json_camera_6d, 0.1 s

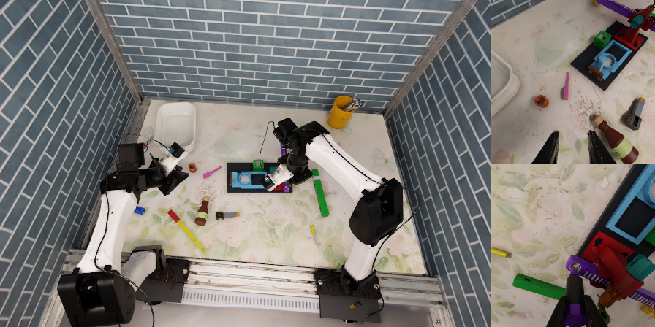R 150 55 862, -2 52 86, -50 -75 44, 17. L -206 31 822, 52 -9 85, 69 63 -35, 30. Camera 911, 2 -51 -86
{"right": {"position": [0.150, 0.055, 0.862], "rotation": [-0.867, 0.417, -0.273, -0.498, -0.747, 0.441], "gripper": 0.017}, "left": {"position": [-0.206, 0.031, 0.822], "rotation": [0.507, -0.769, -0.389, 0.689, 0.633, -0.354], "gripper": 0.030}}

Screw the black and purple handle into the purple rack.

{"right": {"position": [0.149, 0.054, 0.864], "rotation": [-0.871, 0.407, -0.276, -0.491, -0.749, 0.445], "gripper": 0.002}, "left": {"position": [-0.206, 0.031, 0.822], "rotation": [0.507, -0.769, -0.390, 0.689, 0.633, -0.352], "gripper": 0.030}}
